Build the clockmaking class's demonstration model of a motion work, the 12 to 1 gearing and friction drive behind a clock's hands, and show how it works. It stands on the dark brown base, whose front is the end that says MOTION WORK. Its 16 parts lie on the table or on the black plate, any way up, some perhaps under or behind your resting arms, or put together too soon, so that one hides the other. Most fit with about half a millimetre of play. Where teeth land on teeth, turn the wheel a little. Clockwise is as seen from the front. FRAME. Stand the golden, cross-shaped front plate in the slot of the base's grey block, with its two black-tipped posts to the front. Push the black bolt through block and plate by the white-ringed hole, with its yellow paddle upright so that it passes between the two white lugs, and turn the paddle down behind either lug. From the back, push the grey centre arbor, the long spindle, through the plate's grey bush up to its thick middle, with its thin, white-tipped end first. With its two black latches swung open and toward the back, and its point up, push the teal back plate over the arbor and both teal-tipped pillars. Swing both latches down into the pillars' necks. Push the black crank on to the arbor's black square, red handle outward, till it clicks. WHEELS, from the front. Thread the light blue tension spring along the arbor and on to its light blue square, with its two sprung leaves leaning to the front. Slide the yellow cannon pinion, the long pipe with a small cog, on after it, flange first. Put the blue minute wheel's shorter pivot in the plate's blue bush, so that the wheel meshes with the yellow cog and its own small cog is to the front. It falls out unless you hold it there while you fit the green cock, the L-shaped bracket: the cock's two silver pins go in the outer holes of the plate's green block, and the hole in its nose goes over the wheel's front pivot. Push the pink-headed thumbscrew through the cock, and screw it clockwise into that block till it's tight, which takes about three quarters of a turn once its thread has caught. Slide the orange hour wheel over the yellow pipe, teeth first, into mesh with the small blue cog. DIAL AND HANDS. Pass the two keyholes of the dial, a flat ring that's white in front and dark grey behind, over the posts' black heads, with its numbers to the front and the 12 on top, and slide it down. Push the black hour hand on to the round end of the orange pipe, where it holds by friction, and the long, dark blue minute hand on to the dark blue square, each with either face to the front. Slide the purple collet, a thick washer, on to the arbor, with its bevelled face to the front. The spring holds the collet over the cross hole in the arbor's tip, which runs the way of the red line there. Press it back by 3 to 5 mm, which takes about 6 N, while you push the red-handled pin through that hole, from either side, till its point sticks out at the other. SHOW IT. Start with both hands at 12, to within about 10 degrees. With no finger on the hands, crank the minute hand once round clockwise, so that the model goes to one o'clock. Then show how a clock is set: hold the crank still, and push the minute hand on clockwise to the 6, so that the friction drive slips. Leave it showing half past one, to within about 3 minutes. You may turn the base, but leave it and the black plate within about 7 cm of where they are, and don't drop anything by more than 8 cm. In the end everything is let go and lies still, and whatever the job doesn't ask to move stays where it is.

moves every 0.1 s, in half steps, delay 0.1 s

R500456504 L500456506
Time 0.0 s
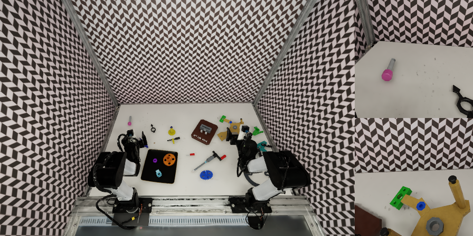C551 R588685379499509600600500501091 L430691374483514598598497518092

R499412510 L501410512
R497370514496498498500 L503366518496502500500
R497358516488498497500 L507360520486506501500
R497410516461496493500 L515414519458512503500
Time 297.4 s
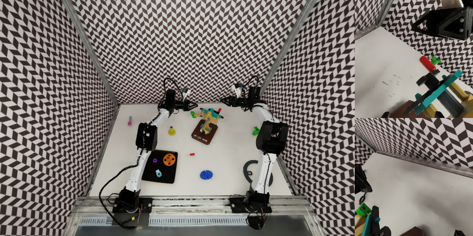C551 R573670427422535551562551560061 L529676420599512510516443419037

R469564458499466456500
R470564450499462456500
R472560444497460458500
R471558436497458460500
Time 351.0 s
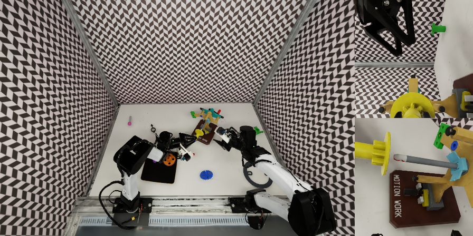C551 R554677363442549565554464576056 L524680361597502524499600496017

L502500502
L504500504496498498490
L504502504
L504502504
hold
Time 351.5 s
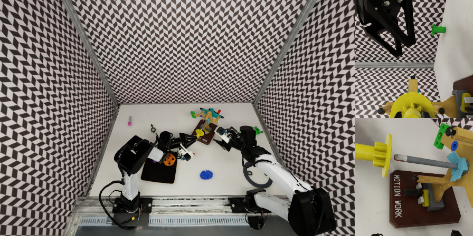C551 R554677363442549564554464576056 L524680361597502523499600494017

L500498504
L500498504
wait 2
L498500506
L497500512502496500490
L499502510
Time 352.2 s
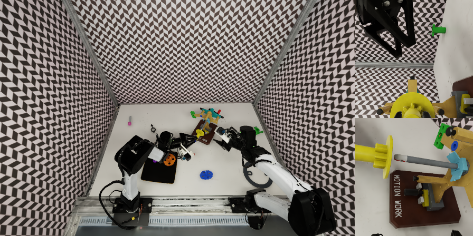C551 R554677363442549564554464576056 L525680361597502524500600494017

L497502508
L496502504
L496500504
L496500504
L496500504
L498500504
L500500502
L502502506
L505502510
L507502512
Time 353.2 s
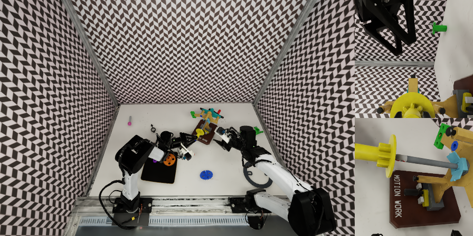C551 R554677363442549564554464576056 L525680362597501525500600494017

L507502512
L505504508
L502506506
L500504504
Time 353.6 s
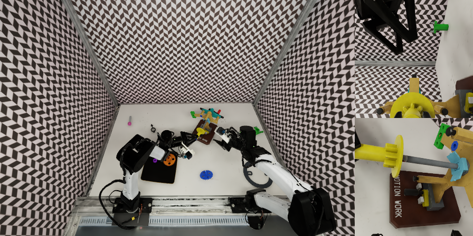C551 R554677363442549564554464576056 L526680363597501525501600495017

L500504502
L500504502
L500504502
hold
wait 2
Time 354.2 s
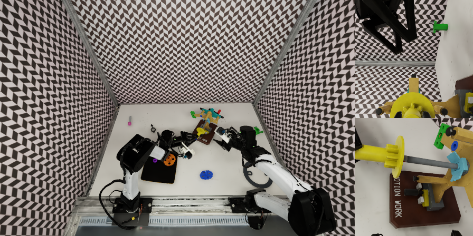C551 R554677363442549564554464576056 L526680364597501525500600495017

hold
L512506521498502500490
L523508540496502502490
L532508556
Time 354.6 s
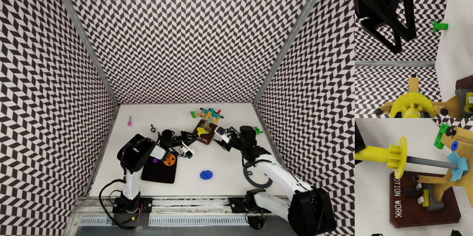C551 R554677363442549564554464576056 L528680367597501525500600495017

L530508554
L520508535
L516506529
L514504525
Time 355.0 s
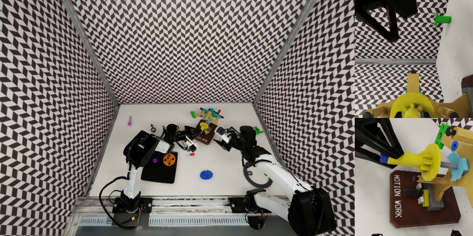C551 R554677363442549564554464576056 L533680374597502525500600495017

L516504527498500500490
L514504523
L507502516
L505502512
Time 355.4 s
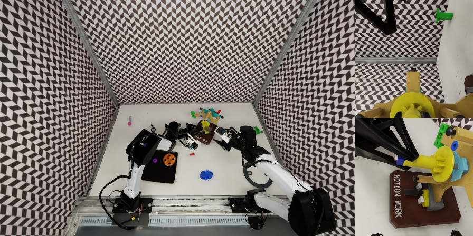C551 R554677363442549564554464576056 L535680379597501525500600495017

L505502512
L507502514
L507502514
L507500512
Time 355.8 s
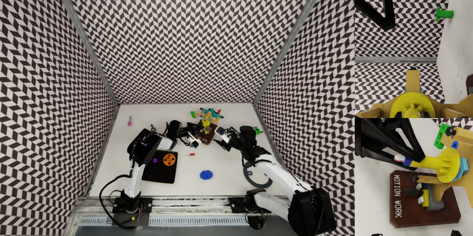C551 R554677363442549564554464576056 L536680380597502525500600495017

L505500512
L503500508
L502500504
hold
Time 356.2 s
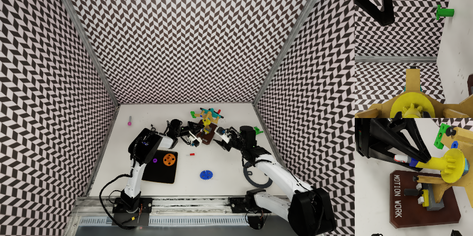C551 R554677363442549564554464576056 L537680382597502525500600494017

hold
L500500500500500500517
L500500500500500500517
L500500500500500500515
hold
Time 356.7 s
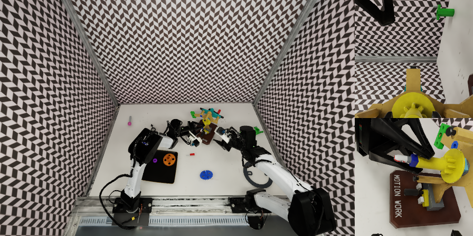C551 R554677363442549564554464576056 L537680382597502525500600494033

hold
hold
R488514477486500503474 L482502495
R475528454470498506474 L463502491
R469538436460500507486 L437502482
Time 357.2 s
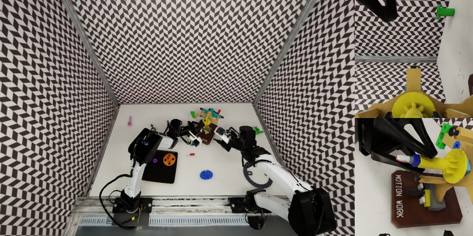C551 R553678362441551563553466578038 L537681382597502525499600494033

R475540430456504507500 L418496472
R488534441462508507500 L428478469
R491538436458510505500 L456464473508504495500
R493542430454510503500 L484462477510506495500
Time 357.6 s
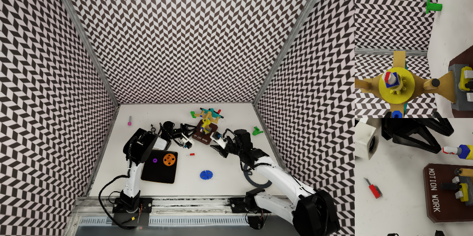C551 R547684351437559550552485584031 L524685381596505528498600490033

R496532446464510501500 L497468480508506495500
R500534440462510499500 L497476482506506496500
R501538432458512497500 L497476484506504496500
R504530444466510496500 L497478484506504498500
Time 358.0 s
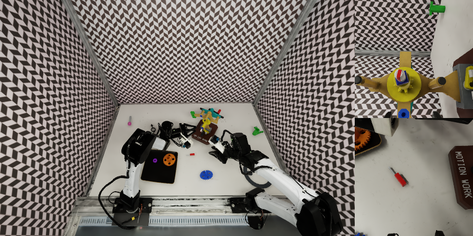C551 R544688342436567538552501585031 L524683380597504526498600492033

R507534435464512495500 L497480488
R511534431461514493500 L499484492
R510530439467512492500 L500494496
R512530443467512490500
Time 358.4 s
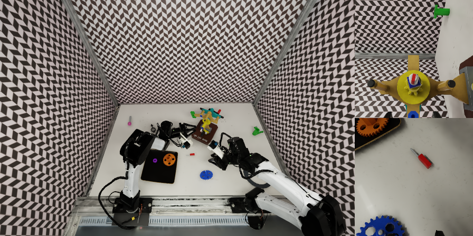C551 R543692331438573527553514584031 L524680378597502525500600495033

R514530449469512490500 L500504500
R514530449469512490500
R515526455473512490500
R512524467479510491500
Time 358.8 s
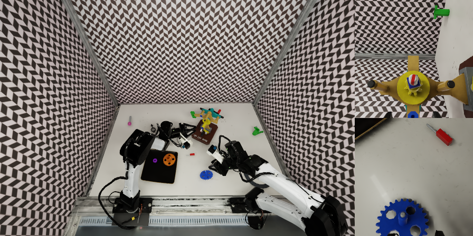C551 R544695325440578519555522581031 L524680378597502525499600494033

R508524477485510493500
R505524486489508493500
R503522490491508493500
R502520494494508494500
